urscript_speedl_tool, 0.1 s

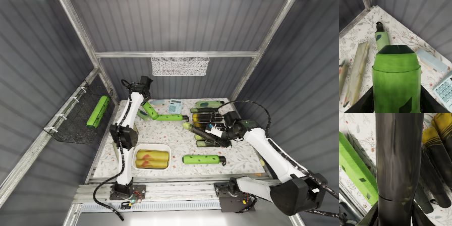R 287 646 301, -23 96 16, 53 -2 85, 41. L -212 564 585, -32 78 53, 77 -12 63, 53. Camera 795, -1 77 63, 100 1 0

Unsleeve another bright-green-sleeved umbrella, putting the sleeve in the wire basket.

speedl(in_tool([-0.064, 0.028, -0.002, 0.15, 0.04, -0.26]), a=5) # right
rq_move(255) # right
speedl(in_tool([0.051, -0.070, -0.095, 0.15, 0.24, 0.50]), a=5) # left
rq_move(221) # left
